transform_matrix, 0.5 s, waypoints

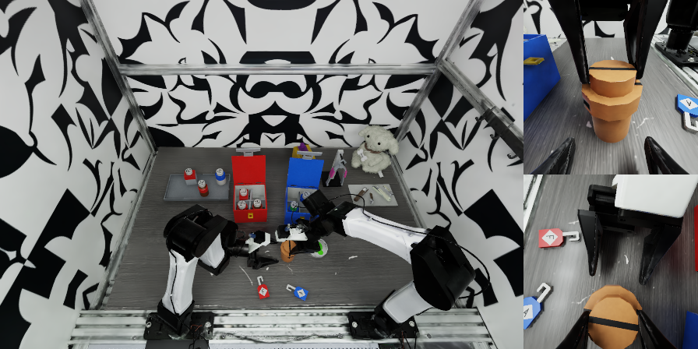R 218 -38 88, -8 58 -81, 99 16 2, 41. L 220 16 34, 0 -98 -21, -100 0 1, 64. Camera -128 72 892, 63 -1 -78, -1 -100 1
right matrix: -0.145 0.987 -0.075 0.218 0.801 0.162 0.576 -0.038 0.580 0.023 -0.814 0.088; gripper: 0.041
left matrix: 0.005 -1.000 -0.003 0.220 -0.209 0.002 -0.978 0.016 0.978 0.006 -0.209 0.034; gripper: 0.064

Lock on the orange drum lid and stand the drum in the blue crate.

right matrix: -0.146 0.985 -0.089 0.218 0.803 0.171 0.570 -0.038 0.577 0.011 -0.817 0.082; gripper: 0.030
left matrix: 0.005 -1.000 -0.004 0.220 -0.209 0.003 -0.978 0.016 0.978 0.006 -0.209 0.034
